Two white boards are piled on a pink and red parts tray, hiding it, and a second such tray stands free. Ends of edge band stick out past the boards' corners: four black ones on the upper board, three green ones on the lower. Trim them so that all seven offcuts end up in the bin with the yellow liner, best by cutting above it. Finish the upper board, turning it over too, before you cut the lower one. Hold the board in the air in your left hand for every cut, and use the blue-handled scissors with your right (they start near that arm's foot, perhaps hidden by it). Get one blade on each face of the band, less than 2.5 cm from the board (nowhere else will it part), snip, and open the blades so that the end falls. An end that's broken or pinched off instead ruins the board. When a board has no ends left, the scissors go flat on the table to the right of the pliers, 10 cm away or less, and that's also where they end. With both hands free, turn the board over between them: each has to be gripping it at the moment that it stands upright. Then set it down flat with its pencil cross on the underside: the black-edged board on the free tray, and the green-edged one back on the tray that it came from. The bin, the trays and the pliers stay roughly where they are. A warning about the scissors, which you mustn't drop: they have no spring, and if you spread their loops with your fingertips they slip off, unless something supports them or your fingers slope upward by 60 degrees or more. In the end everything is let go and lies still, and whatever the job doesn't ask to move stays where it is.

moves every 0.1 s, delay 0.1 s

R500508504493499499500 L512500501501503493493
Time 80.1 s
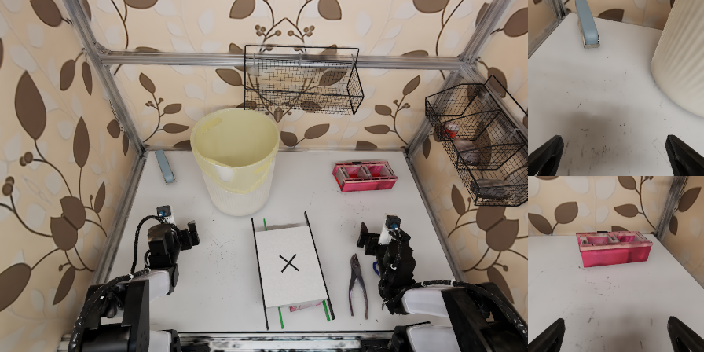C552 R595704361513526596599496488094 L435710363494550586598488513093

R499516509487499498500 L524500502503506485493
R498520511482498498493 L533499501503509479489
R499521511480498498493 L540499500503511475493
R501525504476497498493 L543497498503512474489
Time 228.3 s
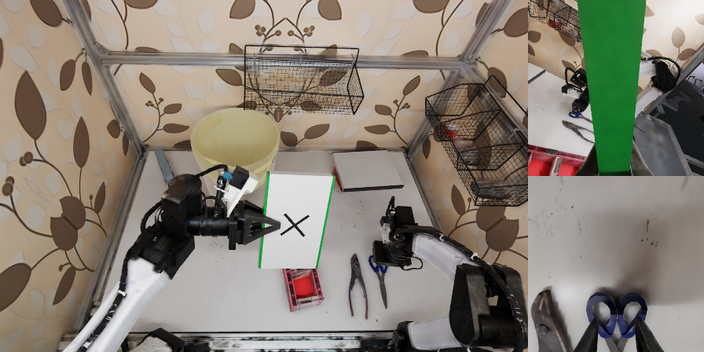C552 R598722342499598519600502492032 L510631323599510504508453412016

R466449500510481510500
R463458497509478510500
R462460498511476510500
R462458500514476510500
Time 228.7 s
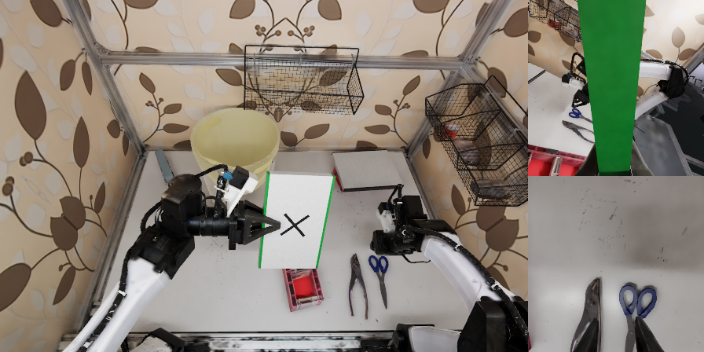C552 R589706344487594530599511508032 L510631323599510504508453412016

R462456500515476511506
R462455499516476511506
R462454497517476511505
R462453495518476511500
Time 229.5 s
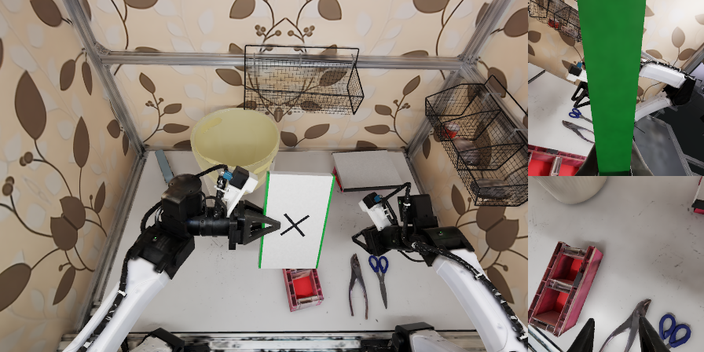C552 R569684342453577543583522551039 L510631323599510504508453412016

R462443502522485521500
R463443503521487523500
R464443503519488525506
R466443501517489527506
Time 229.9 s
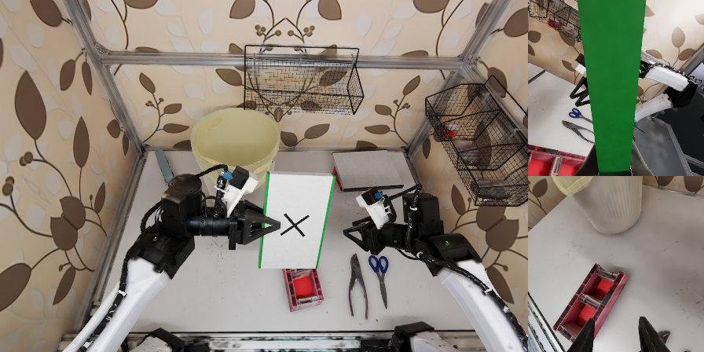C552 R558670342432556548570528566042 L510631323599510504508453412016

R469446499514489528500
R471447496512489529500
R473446493510488529500
R475446488510487529500
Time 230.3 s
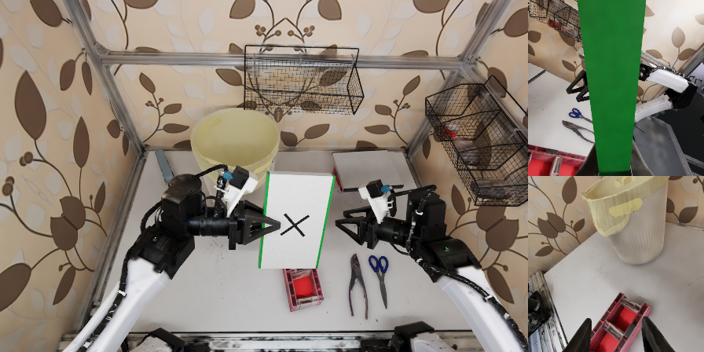C552 R550659342417533545556539573044 L510631323599510504508453412016

R478445482509484528500
R480446476509482527500
R483447469508479524505
R485450462508477522505
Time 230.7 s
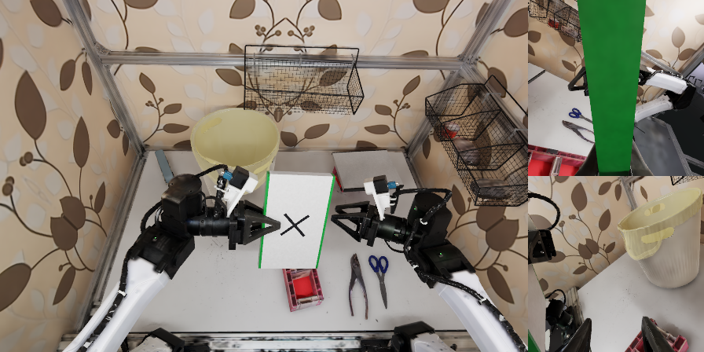C552 R545649339408512536537549579045 L510631323599510504508453412016

R489455453508475518505
R492462449508474515500
R495470458508480510500
R489477471507485506500
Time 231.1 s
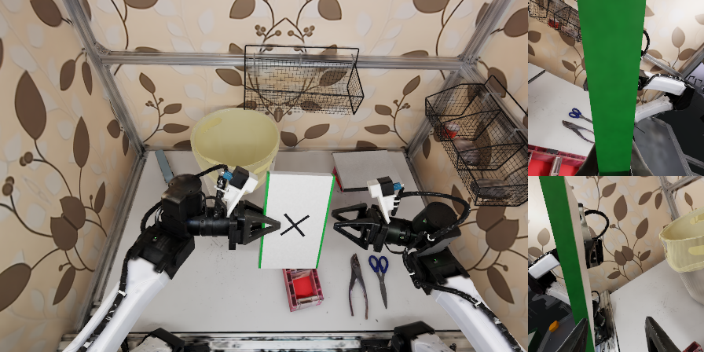C552 R541640329401494515510552585051 L510631323599510504508453412016

R483483482507489504500
R480487489505491503500
R482487495505494502500
R486485498506497502500
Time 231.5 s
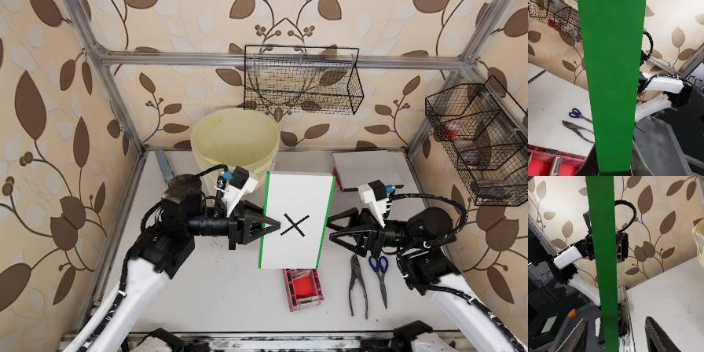C552 R535639323400492499495553585051 L510631323599510504508453412016

R492482498507500503500
R493484500507501503496
R493486501506501503500
R492486501507501503500
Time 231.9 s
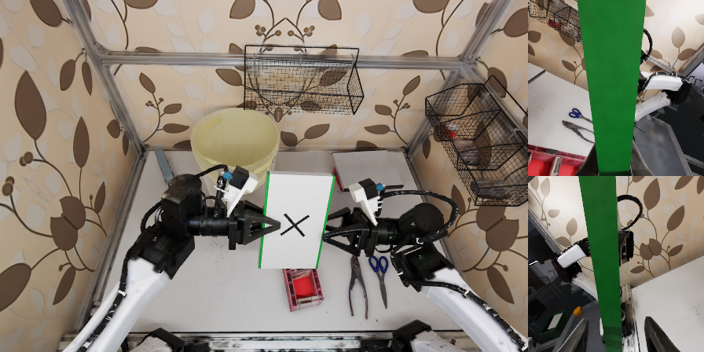C552 R532638322400492496492553584048 L510631323599510504508453412016

R492485501507501503500
R492484501508501503500
R493484501508501503500
R496485501508502503500
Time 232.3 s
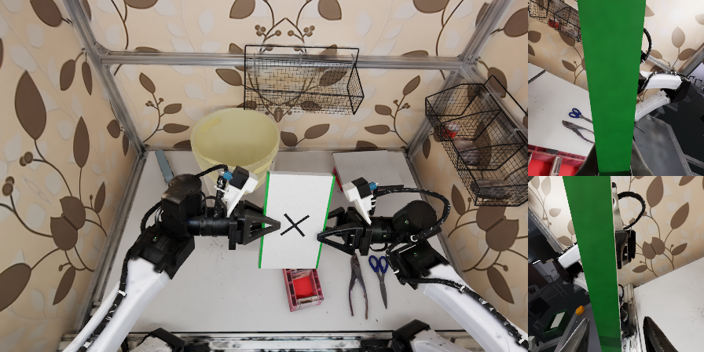C552 R529638322401492494490553584048 L510631323599510504508453412016

R499486501507503503500
R500486501507503503500
R500486501507502503500
R500487500507502503500
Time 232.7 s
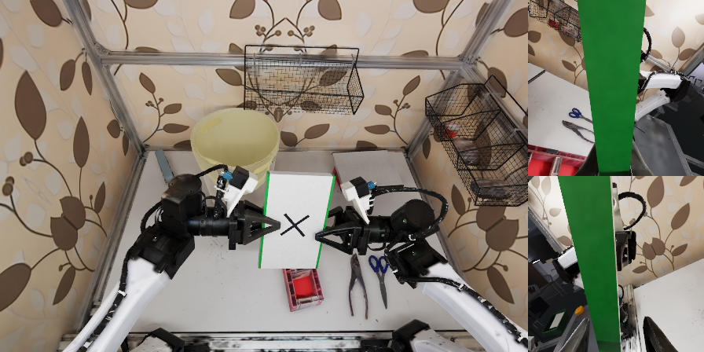C552 R529638322401491494490552585048 L510631323599510504508453412016

R500488500506502503500
R500492500505501502500
R501495500503501501500
R501497499
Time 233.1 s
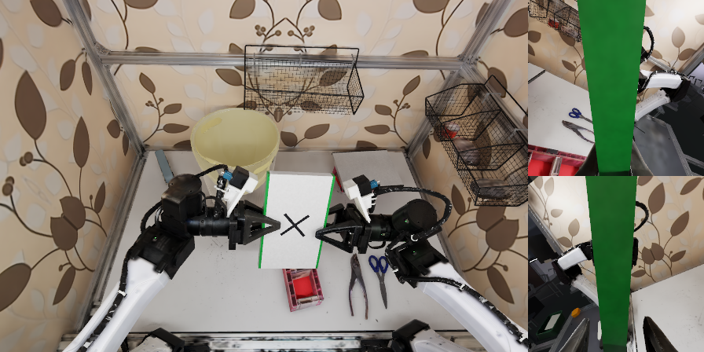C552 R528635322401490495490548587048 L510631323599510504508453412016

hold
hold
hold
hold
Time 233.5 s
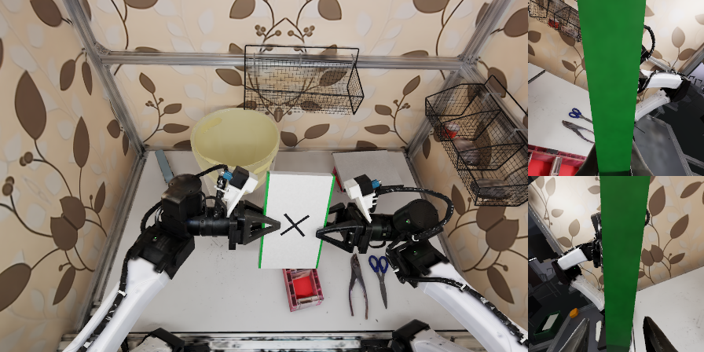C552 R529634322401489495491547588048 L510631323599510504508453412016

hold
hold
R501502501499500500474
R501502501499500500474
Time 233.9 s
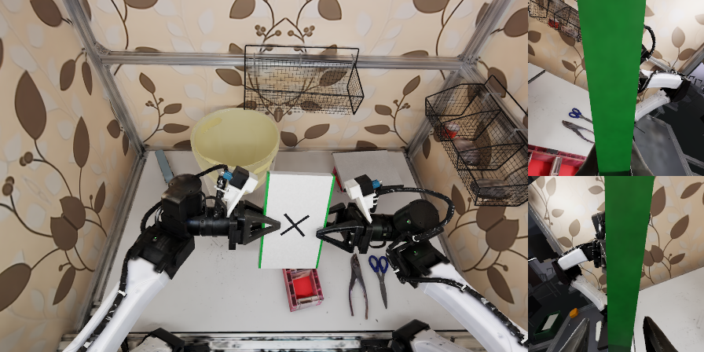C552 R529634322401489495491546588041 L510631323599510504508453412016

R501502501499500500465
R501502500499499500478
R501502500499499500485
R500502500500499500485
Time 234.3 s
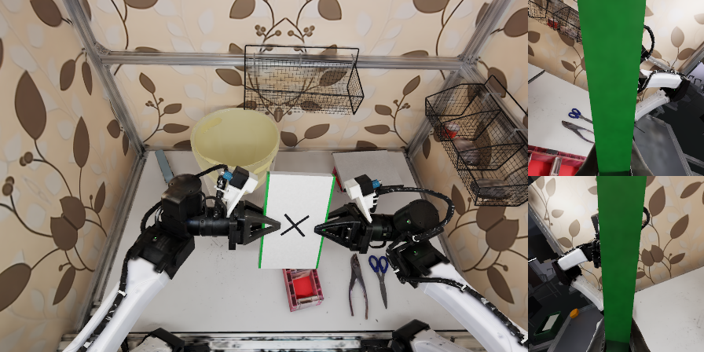C552 R529634322401489495491547588016 L510631323599510503508453412016

R500502500508500500485 L500500501507500501490
R500502500516501500490 L500500501515501501490
R500502500523502500490 L500500501522502501490
R500502500527502500490 L500500501526502501490
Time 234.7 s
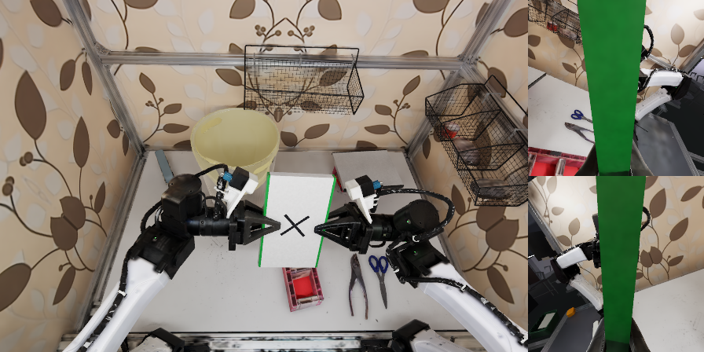C552 R529634322401489495491541591016 L510631323599510503507459409016

R500501499529502500490 L500500501528503501490
R500502499530502500490 L500500501529503501490
R500501499530502500490 L501500501529503501490
R500501499530502500490 L501500501530503501490
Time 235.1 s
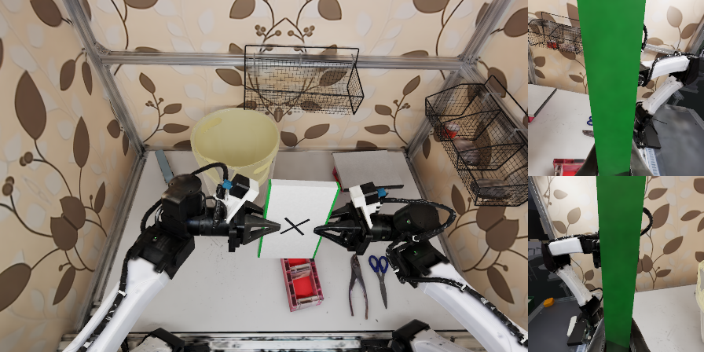C552 R529634322401489495494517598016 L511631323599510503504484401016

R500501499530502500490 L501500501530503501490
R500501499530502500490 L500500502530503501490
R500501499530503500490 L500500502529503501490
R500501499530503500490 L501500502529503501490
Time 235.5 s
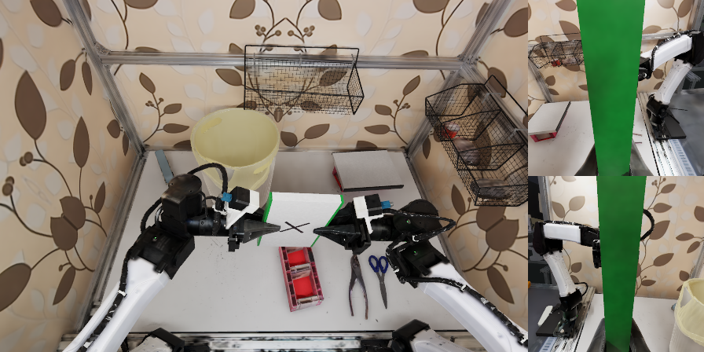C552 R529634323401490495497489599016 L511631323599510503501512401016

R500501499530502500490 L501500501529503501490
R500501498530502500490 L501500502529503501490
R500501498522501500490 L501500502521502501490
R500501498514500499490 L501500502513501501490
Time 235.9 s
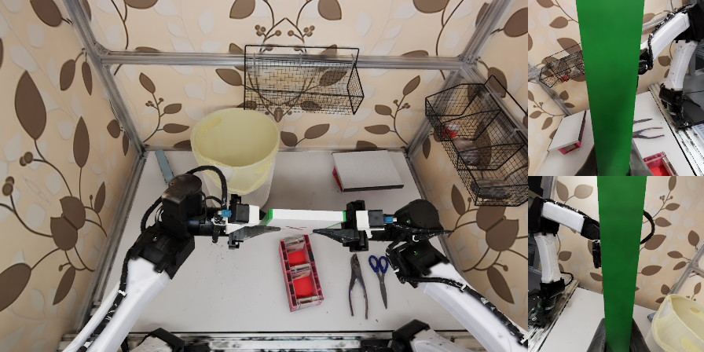C552 R529634323401490496500462593016 L511630322599511502498538408016

R500501498508500499490 L501500502507500501490
R500501498504499499490 L500500503504500500490
R500501498 L500500503
R500501498 L500500503
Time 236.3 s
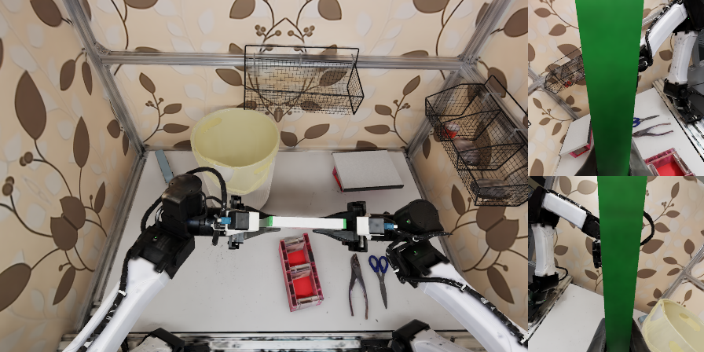C552 R529634323401490496501455589016 L511630322599511502497546411016

L501500502
R500501498
R500501498
R500501498
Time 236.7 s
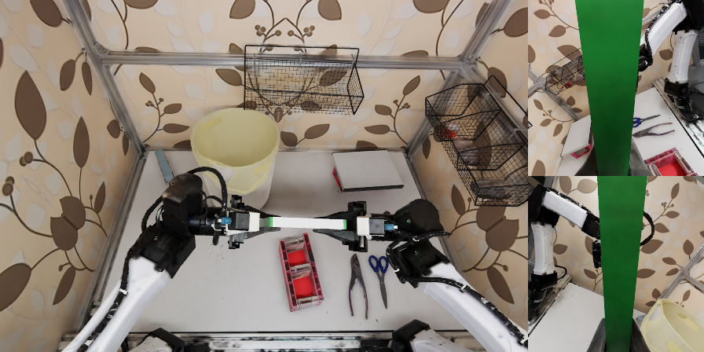C552 R529634323401490496501453588016 L511630323599510502497547412016

R500501498
R500501498
R500501498
R500501498 L500500500499499501520
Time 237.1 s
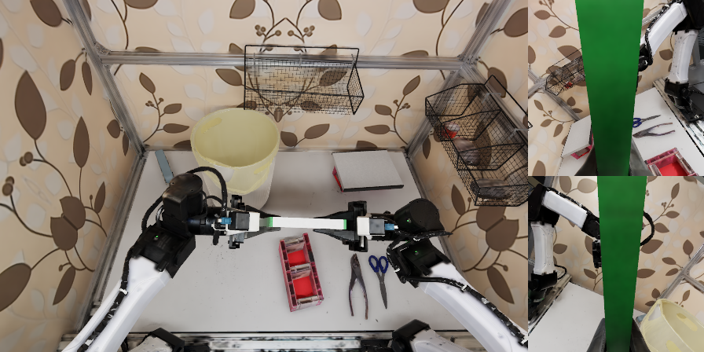C552 R529634323401490496501453588016 L511630323599510502497547412016

R500501498 L500500500499499501520
L500500501499499501533
R500497502 L499501501499499501518
R512497503502503502490 L489501500499497501509
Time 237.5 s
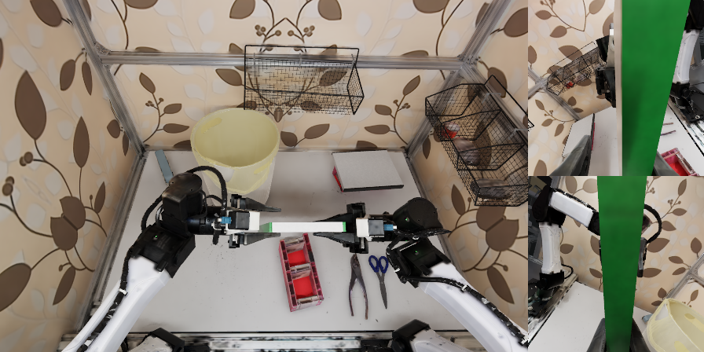C552 R529636322401493492497455589016 L511629323599510503497548412046

R525497505502503502490 L478502500498494501500
R524510511509504501490 L475502499498491501500
R515521513517504500490 L478502495498490501500
R505519509517502500490 L487507493497494501500
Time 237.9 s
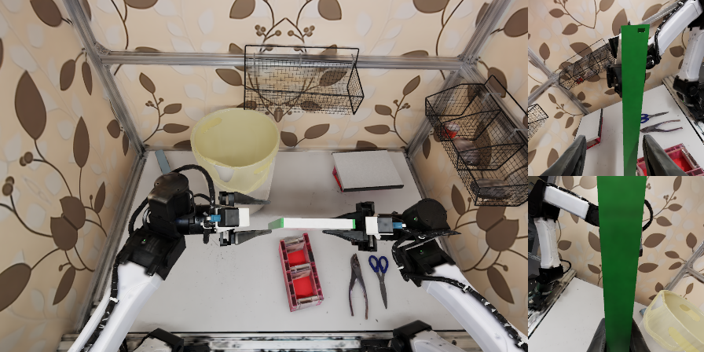C552 R535639325400494495499455589016 L505626324599509511505550413051

R503525513521503499490 L488514500493492502500
R504528517525505499490 L487519506491490502500
R504523516522505499490 L489520506491492502500
R505528516523505499490 L487520507490491502500
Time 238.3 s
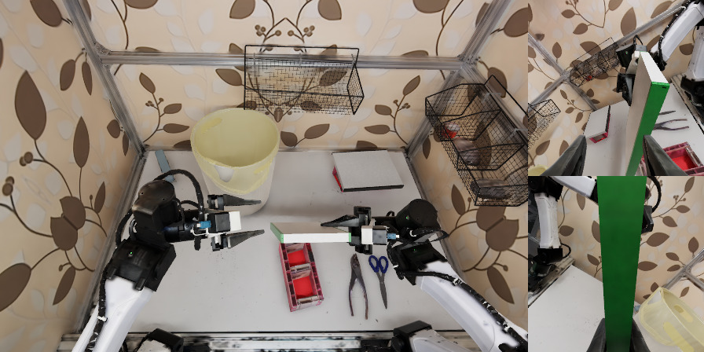C552 R536648327400497494497442582016 L501625323598508519513551415051

R506531516526505499490 L485519509489491502500
R506526513521505499490 L488520508490493502500
R507529512523504498490 L487521509489493502500
R508529511527504498490 L485522510488492501500
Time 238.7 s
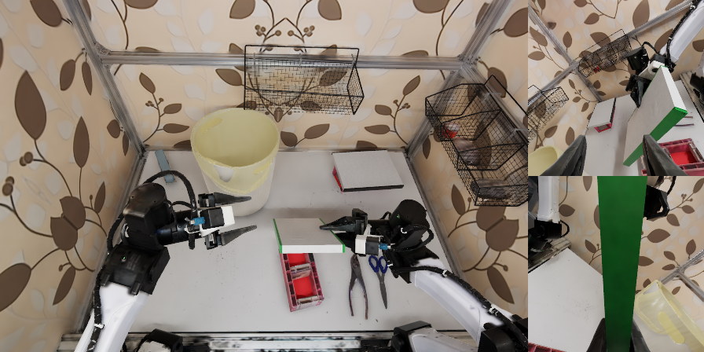C552 R537658331400500496498429571016 L497626326596509528520548414051

R506525509521503499490 L488521507489493501500
R507533508521503498490 L487521507488493501500
R509533506525502498490 L485521508487493500500
R511538505530502498490 L481522512486491500500
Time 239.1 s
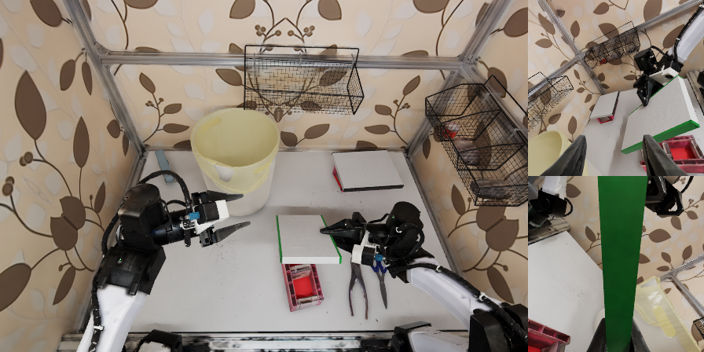C552 R539667334400502499497418557016 L492627329593511535527542414051

R512541503531501498490 L480522511485491499500
R512541499532500498490 L481523509485491499500
R512539496534499498490 L480523509485491498500
R512539493534499499490 L481523507485492498500
